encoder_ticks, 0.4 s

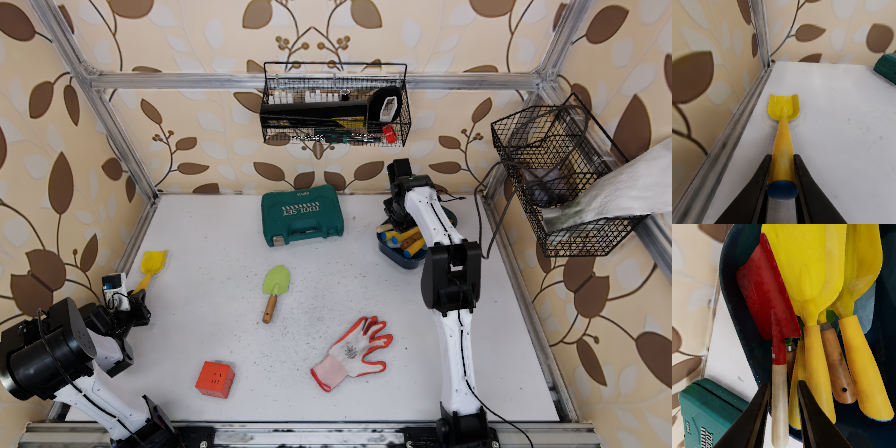R joints 9 140 130 -61 8 74, 550 -241 85, 37 -7 -93, -86 -40 -31, 29. L joints 37 100 19 55 28 13, 335 462 53, 92 10 -37, 11 -99 0, 24. Camera -132 -63 889, 64 1 -76, 0 -100 -1
2147,3636,3531,1354,2136,2888,29,2472,3191,2265,2669,2365,2201,24

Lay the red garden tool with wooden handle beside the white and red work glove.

2146,3645,3550,1349,2135,2888,28,2478,3251,2235,2747,2368,2203,0
